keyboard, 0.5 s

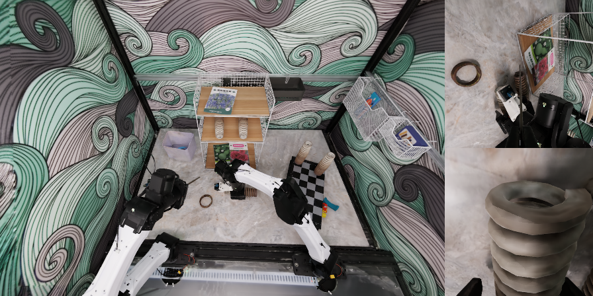R 73 867 390, 20 98 8, 7 -9 99, 65. L -159 651 319, 25 71 65, 25 -70 67, 3. Camera 897, -2 79 62, 100 2 0

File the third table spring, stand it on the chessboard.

L> x3
